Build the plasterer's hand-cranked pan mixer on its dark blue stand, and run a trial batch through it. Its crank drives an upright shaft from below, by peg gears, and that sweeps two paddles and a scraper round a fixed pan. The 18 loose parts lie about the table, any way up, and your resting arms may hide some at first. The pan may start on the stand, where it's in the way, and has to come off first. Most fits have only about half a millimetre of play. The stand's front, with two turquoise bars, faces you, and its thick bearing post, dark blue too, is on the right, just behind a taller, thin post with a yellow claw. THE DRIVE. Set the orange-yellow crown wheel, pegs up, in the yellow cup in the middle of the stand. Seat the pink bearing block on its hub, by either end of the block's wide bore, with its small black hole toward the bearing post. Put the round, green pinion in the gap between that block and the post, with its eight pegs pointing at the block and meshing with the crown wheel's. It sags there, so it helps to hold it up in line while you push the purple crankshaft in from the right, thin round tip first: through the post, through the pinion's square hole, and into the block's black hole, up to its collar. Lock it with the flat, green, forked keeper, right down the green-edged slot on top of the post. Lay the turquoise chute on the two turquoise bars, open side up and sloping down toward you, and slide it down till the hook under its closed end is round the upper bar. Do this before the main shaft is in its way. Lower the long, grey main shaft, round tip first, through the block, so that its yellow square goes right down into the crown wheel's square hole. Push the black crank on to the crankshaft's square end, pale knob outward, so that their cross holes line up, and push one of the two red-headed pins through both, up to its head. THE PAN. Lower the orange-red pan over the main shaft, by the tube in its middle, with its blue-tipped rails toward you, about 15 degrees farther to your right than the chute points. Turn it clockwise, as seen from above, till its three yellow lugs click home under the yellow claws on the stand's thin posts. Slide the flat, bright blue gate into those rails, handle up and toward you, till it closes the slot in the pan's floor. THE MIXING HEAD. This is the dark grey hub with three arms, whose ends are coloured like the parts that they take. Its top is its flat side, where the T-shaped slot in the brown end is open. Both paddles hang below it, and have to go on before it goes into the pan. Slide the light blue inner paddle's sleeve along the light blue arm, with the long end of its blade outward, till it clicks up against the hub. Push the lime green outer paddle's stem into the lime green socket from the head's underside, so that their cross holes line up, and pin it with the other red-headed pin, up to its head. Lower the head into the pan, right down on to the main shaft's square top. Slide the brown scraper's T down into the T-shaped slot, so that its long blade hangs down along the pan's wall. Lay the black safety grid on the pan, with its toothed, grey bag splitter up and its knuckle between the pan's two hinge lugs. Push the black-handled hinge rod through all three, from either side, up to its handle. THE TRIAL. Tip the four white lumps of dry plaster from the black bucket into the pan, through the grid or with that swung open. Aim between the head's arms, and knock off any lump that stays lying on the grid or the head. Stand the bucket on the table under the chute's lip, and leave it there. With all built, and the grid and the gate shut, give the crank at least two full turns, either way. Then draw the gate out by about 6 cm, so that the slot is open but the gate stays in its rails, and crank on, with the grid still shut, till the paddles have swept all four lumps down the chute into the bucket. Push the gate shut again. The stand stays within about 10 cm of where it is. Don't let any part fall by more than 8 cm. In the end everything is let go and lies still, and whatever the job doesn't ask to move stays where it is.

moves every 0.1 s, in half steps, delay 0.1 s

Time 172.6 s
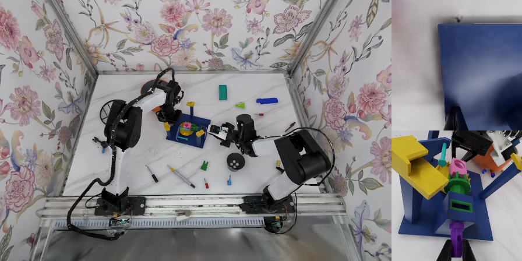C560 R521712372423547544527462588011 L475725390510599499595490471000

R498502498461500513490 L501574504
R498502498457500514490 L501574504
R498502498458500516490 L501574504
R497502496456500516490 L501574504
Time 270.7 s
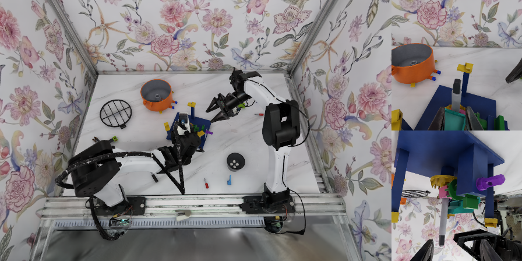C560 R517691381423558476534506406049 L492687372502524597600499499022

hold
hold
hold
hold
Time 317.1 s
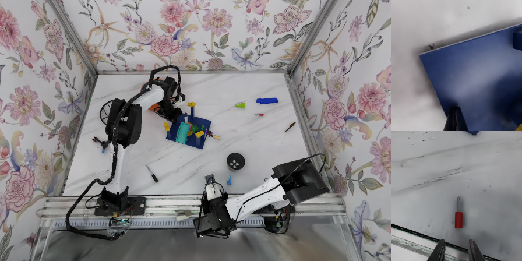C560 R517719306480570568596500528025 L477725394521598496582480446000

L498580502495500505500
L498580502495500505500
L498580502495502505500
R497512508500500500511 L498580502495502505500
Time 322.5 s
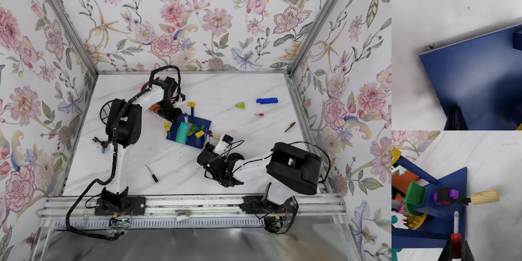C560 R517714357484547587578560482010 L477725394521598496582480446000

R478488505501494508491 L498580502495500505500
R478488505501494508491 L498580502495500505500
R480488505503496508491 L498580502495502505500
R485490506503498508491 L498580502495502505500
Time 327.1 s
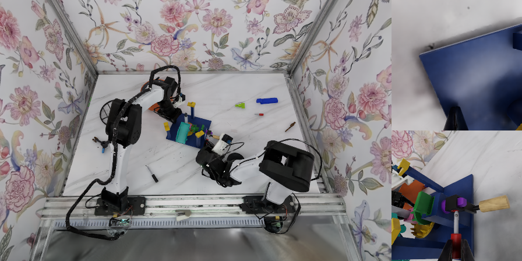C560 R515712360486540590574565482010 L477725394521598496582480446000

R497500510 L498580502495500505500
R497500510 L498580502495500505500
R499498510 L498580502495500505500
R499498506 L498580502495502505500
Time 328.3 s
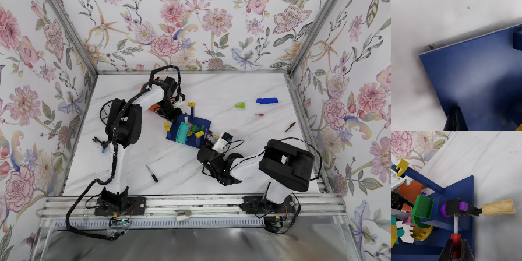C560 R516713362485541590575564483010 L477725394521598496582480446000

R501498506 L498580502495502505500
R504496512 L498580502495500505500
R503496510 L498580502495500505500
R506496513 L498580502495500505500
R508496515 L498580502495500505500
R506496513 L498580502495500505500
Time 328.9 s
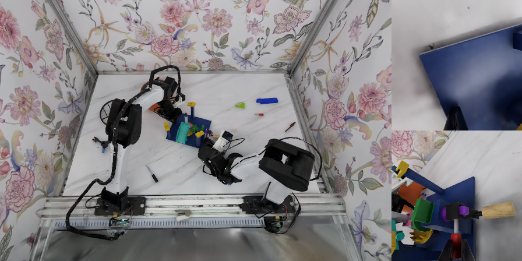C560 R516712363484541590574565483010 L477725394521598496582480446000

R506498511 L498580502495502505500
R506498513 L498580502495502505500
R506498511 L498580502495500505500
R506498513 L498580502495500505500
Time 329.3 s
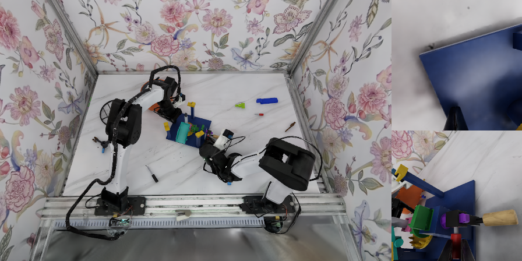C560 R517712365484541590574565483010 L477725394521598496582480446000

R506498515 L498580502495500505500
R506498511 L498580502495500505500
R503498508 L498580502495500505500
R503498506 L498580502495500505500
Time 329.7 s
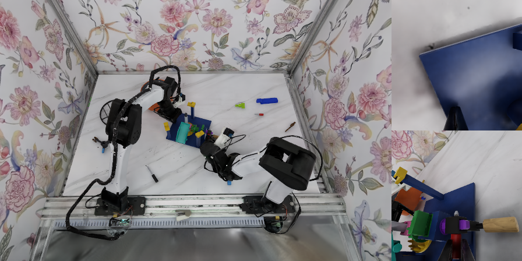C560 R517712367484541590574565483010 L477725394521598496582480446000

R503498506 L498580502495502505500
R503498506 L498580502495502505500
R503498506 L498580502495500505500
R503498506 L498580502495500505500
R503498506 L498580502495500505500
R503498506500502500514 L498580502495500505500
R503498506500502500509 L498580500495500505500
R503498506500502500506 L498580502495502505500
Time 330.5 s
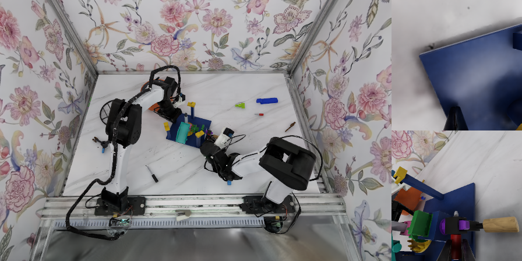C560 R518712367485541590575565483015 L477725394521598496582480446000

R496498501 L498580502495502505500
R494498499 L498580500495500505500
R494498499 L498580502495500505500
R494498499 L498580502495500505500
R496494488 L498580502495502505500
R499492480 L498580500495502505500
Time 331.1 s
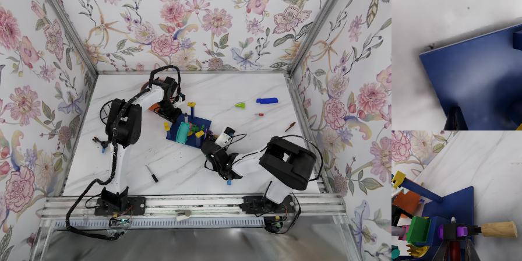C560 R518712368485541590574565483018 L477725394521598496582480446000

R503490473 L498580502495500505500
R507488477 L498580502495500505500
R514490480500506500500 L498580502495500505500
R520494481500508498500 L498580502495500505500
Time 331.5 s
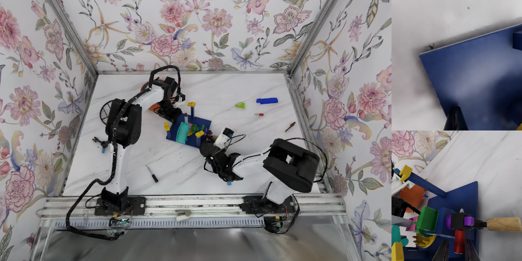C560 R516710365483541589575565485018 L477725394521598496582480446000

R519496479500508498500 L498580502495502505500
R519494479502508500500 L498580502495502505500
R522494481502508500500 L498580502495500505500
R522498485502508500500 L498580502495500505500
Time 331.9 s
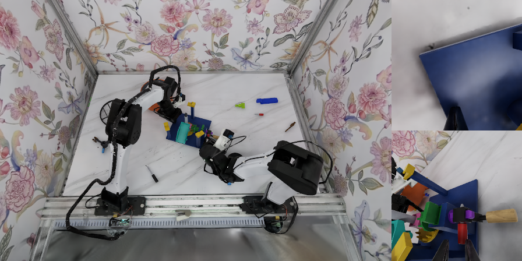C560 R516709363483542589575565484018 L477725394521598496582480446000

R525502491500508498500 L498580502495500505500
R523506493500508498500 L498580500495500505500
R521506493500506498500 L498580502495502505500
R521504493502506498500 L498580502495502505500
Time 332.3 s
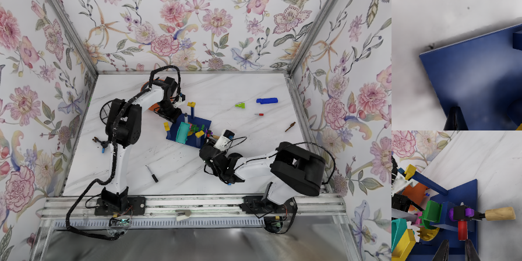C560 R516708362483542589575565484018 L477725394521598496582480446000

R519502493502506498500 L498580502493500505500
R516502496 L498580502493500505500
R510500499 L498580502493500505500
R506502499 L498580502495500505500
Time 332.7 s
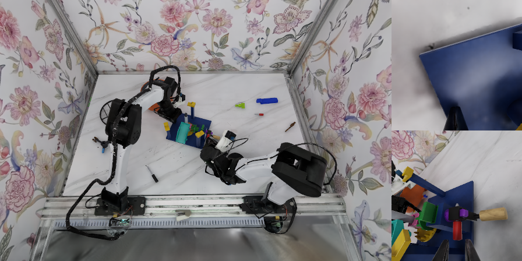C560 R518709361485541590575564483018 L477725394521598496582480446000

L498580502493500505500
L498580502493500505500
L498580502493500505500
L498580500493500505500
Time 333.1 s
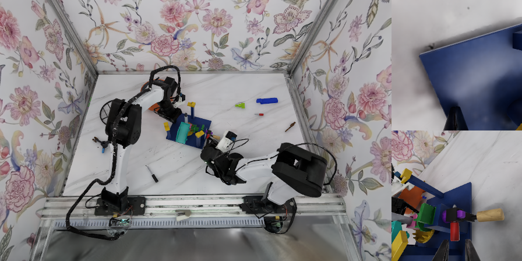C560 R519709361486541590575564482018 L477725394521598496582480446000

L500536502493500505500
L501492504493502505500
L501480504495502505500
L503468508
L504468512
L504468518
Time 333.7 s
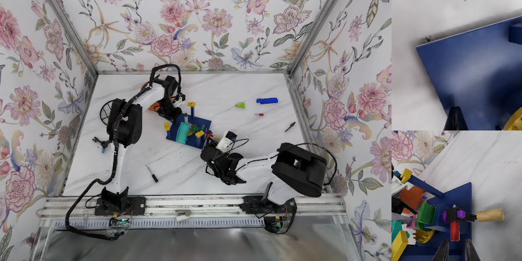C560 R519709361486541590575564482018 L477723392519598491582479446000

L505476520506500501500
L505482522508500499500
L505488524508500499500
L505490524508500499500
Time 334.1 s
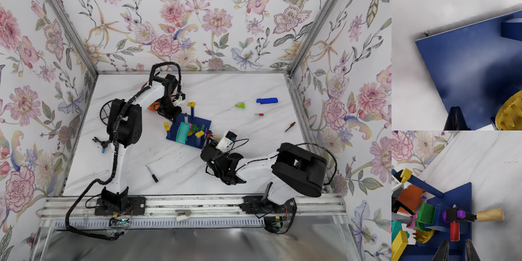C560 R519709361486541590575564482018 L476721391519598490582479447000

L505490526510500499500
L506490527510500499500
L505494526510500499500
L502500518506500499500
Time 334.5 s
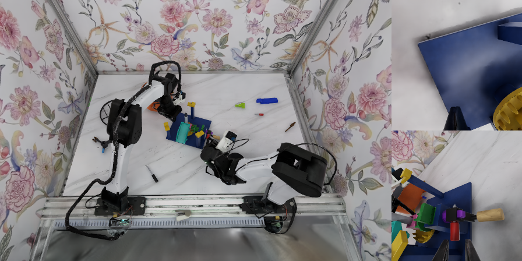C560 R519709361486541590575564482018 L477719393519598491582479446000

L499506510
L499506506
L499506506
L499508504
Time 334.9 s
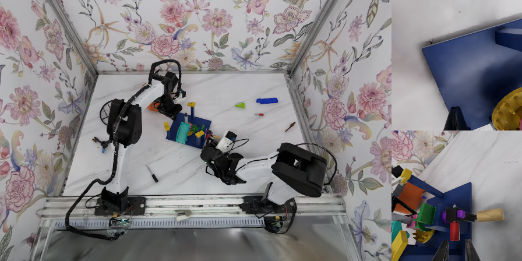C560 R519709361486541590575564482018 L477719394519598493582480446000

L500506502
hold
hold
hold
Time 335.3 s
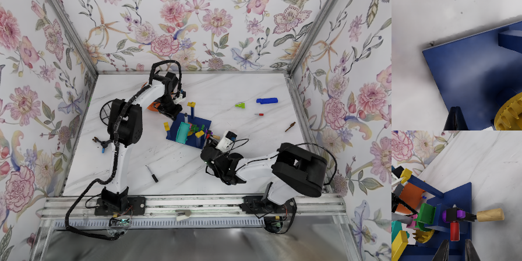C560 R519709361486541590575564482018 L477720394519598493582480446000

hold
L495480507502498502525
L492464513502496502525
L479436523505486505517
L465420525503478510500
L430420535506456515500
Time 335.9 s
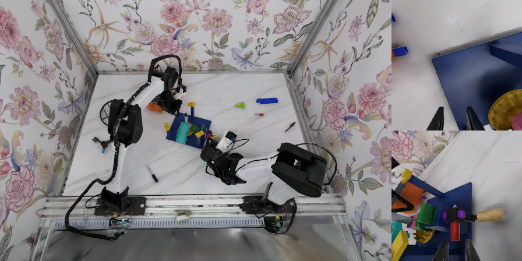C560 R519709361486541590575564482018 L478712399520598499583483446024

L403428543511436521500
L383450546513422522500
L378458550519414522500
L380464554527412519500
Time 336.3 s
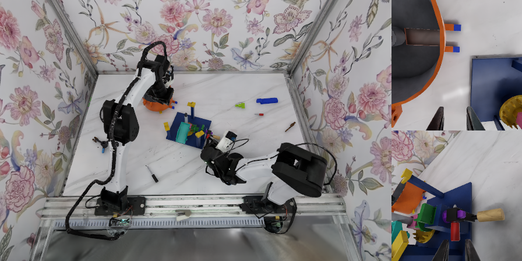C560 R519709361486541590575564482018 L465703407510599509595493471024

L385462562537412517500
L391474561540418515500
L397482558542422513500
L414496550540436509500
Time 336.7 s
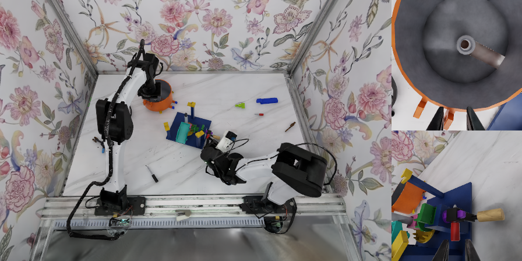C560 R519709361486541590575564482018 L448705415494598520599504510024

L429506544537448505500
L452504531529466504500
L464512521521476503500
L474512514512484502500
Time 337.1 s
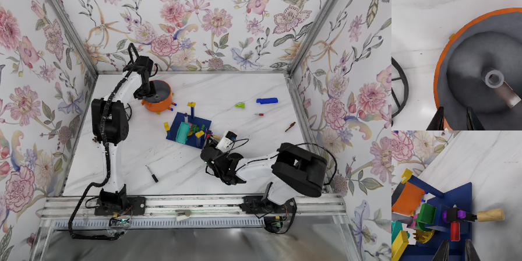C560 R519709361486541590575564482018 L440707420485594531595504532024

L478512505508490501500
L482512500504492501500
L483508494500492502500
L483502494500494502500
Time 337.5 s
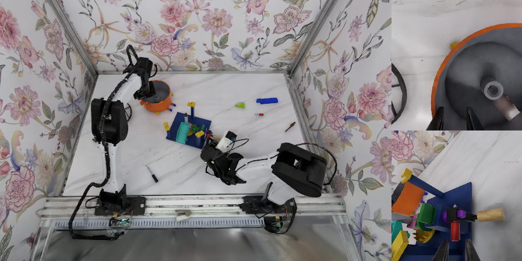C560 R519709361486541590575564482018 L439709422485593535594503535024

L485502494500494502500
L485502494
L489498493
L494492497
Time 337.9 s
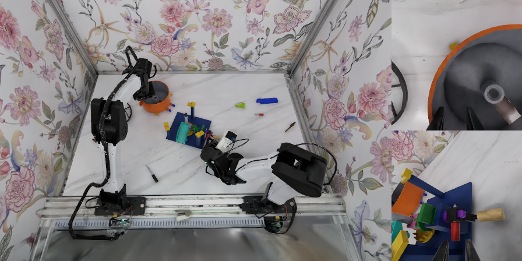C560 R519709361486541590575564482018 L437710421484593534593503537024

L498490498
L498490498
L500490498
L500490498
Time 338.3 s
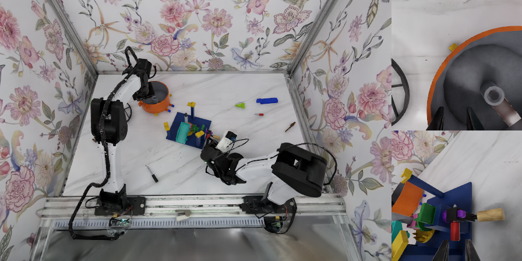C560 R519709361486541590575564482018 L437710421483593534593504538024

L500490498
L500490500
L502492500
L502494502
L502496502
L502496502
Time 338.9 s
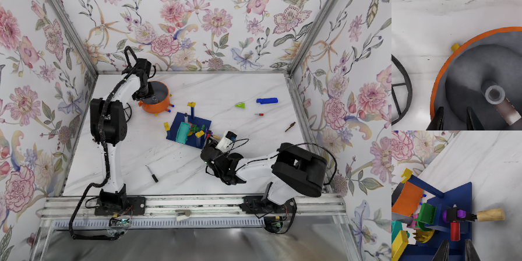C560 R519709361486541590575564482018 L436709421482592534592504538024

L502496502
L504498501
L502498502
L502498502
L502500502
L502500502
L497506510505502495513
L490512517511502492513
L489526522509502493507
L487538524505502495500
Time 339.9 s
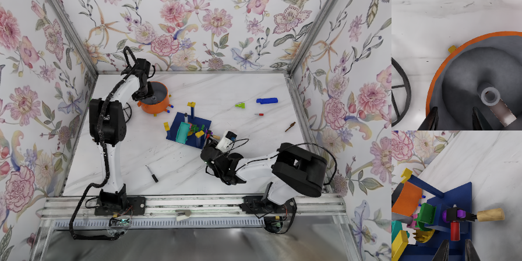C560 R519709361486541590575564482018 L436709422484592536593501538037

L493542523
L499552520
L502554514
L503554510496504499500
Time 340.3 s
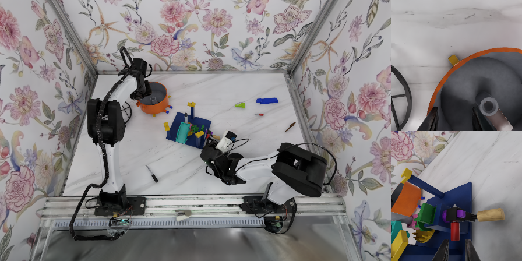C560 R519709361486541590575564482018 L434709424485590540592499538037

L503556506494504499500
L503554504492504499500
L503552504492504499500
L503550504492504499500
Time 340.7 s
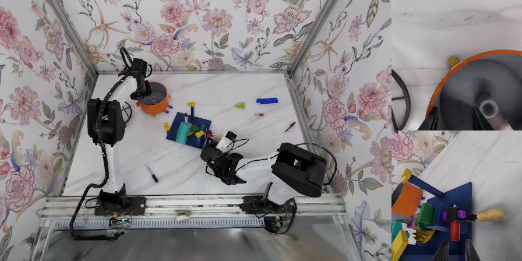C560 R519709361486541590575564482018 L434709425485590541592498538037

L502544502494502499500
L500528498
L497514496
L497510494
